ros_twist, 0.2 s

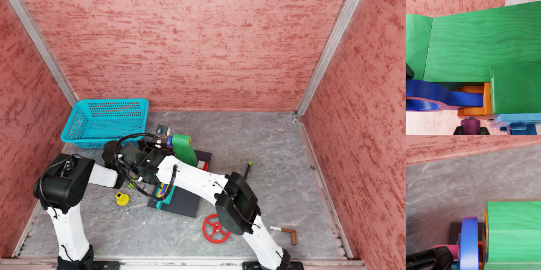R 368 57 200, 85 -20 -50, -23 -97 -1, 10. L 407 81 153, 40 -92 0, 0 0 -100, 13. Camera -123 -66 882, 63 -1 -78, 0 -100 1

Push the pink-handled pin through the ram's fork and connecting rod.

right_twist: {linear: {x: 0.000, y: 0.000, z: 0.000}, angular: {x: 0.00, y: 0.00, z: 0.00}}
right_gripper: {position: 0.000}
left_twist: {linear: {x: 0.000, y: -0.002, z: -0.003}, angular: {x: 0.00, y: 0.00, z: 0.00}}
left_gripper: {position: 0.000}
